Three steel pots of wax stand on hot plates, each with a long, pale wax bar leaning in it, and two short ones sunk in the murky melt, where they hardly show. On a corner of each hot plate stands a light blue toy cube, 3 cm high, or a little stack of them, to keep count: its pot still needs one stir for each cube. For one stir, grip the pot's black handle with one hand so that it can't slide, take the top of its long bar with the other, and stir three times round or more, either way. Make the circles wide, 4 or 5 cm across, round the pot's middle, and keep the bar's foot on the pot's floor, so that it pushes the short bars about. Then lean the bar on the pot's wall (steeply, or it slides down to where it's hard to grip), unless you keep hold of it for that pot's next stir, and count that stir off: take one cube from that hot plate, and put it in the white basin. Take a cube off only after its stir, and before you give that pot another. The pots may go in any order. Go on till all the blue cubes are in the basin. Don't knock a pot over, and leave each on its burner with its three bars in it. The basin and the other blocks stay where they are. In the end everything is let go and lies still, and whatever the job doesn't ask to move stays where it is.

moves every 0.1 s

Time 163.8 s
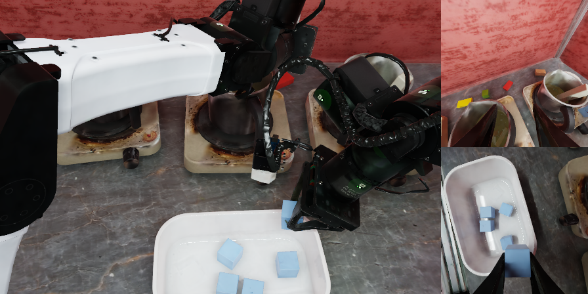C548 R529626329457590508520502598029 L532594394536540584592500460048

R476510490
R479516494501500500490
R478522494501500500490
R482529495
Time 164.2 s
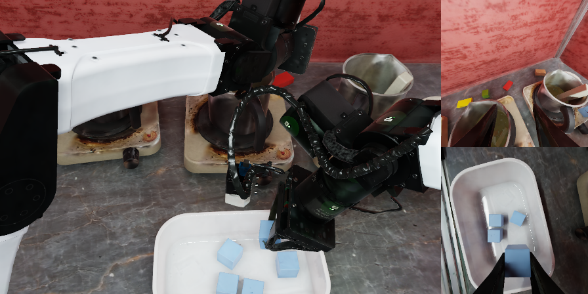C548 R520631322458591504515502599029 L532594394536540584592500460048

R486531497
R494528505503502501490
R495523509503502502490
R495519509504501502490
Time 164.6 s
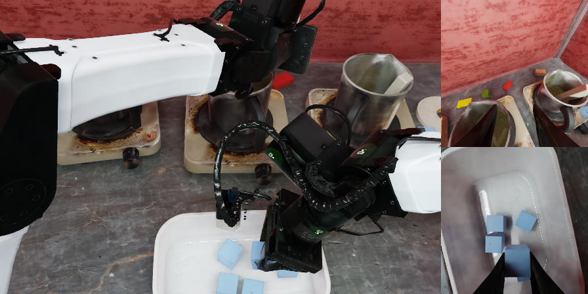C548 R519641321460591504515503599029 L532594394536540584592500460048

R495512508503501502490
R496510507503501502490
R496509506503500502490
R498511505
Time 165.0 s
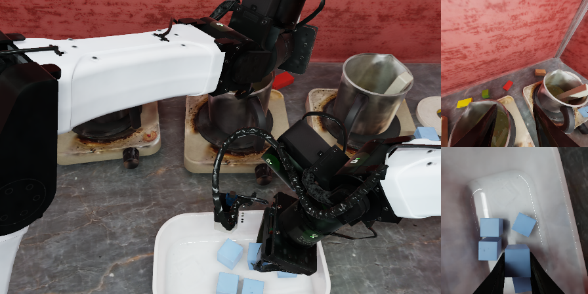C548 R518644322458591505515502599029 L532594394536540584592500460048

R499512503
R498512503
R498511504
R498509504
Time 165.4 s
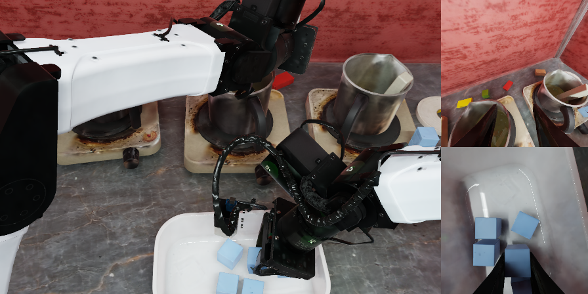C548 R518647322458591505515502599029 L532594394536540584592500460048

R498506503
R499504503
R499503503
R500503502
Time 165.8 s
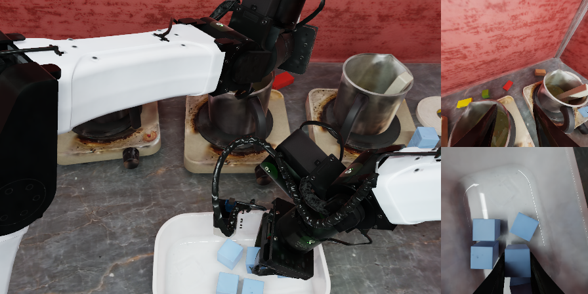C548 R518647322458590506515501599029 L532594394536540584592500460048

R500503502
R500503501
R500502501
hold
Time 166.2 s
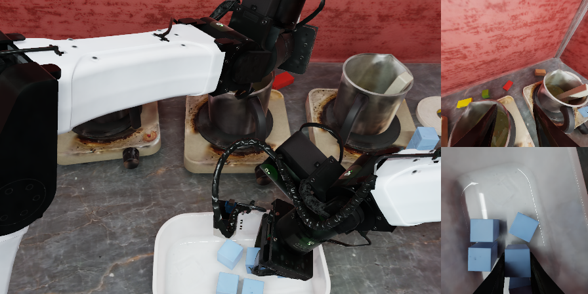C548 R518648322458590506515500599029 L532594394536540584592500460048

hold
hold
hold
hold
R500500500500500500514
